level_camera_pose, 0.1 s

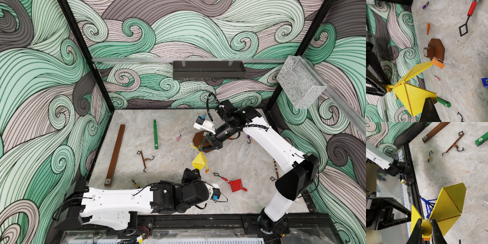R 82 608 379, -73 64 -23, 22 54 81, 12. L 61 660 299, 38 44 81, -17 90 -41, 0. Camera 876, 0 76 65, 100 -1 0
R520652345427564477522554581012 L515665325538544581483590459000

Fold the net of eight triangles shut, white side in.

R521654346427565478525556579000 L517669330540544580485590458000
